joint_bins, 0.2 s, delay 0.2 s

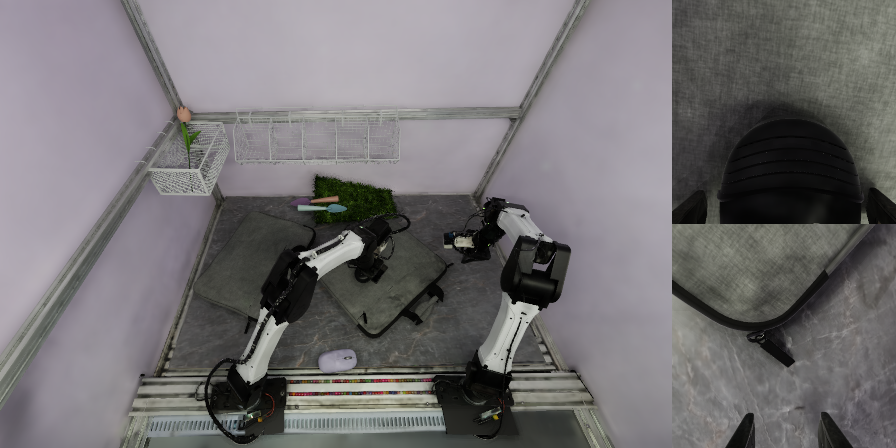R joints -15 120 97 -67 -12 -98, 395 -386 63, 6 20 -98, 99 -16 3, 34. L joints -49 127 108 -56 -2 -3, 351 -40 57, 17 -15 -97, -66 -75 0, 88. Camera -119 72 875, 64 -1 -77, -2 -100 0

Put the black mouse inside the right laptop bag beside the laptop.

129 118 114 135 126 160 95 128 128 129 127 128 128 246
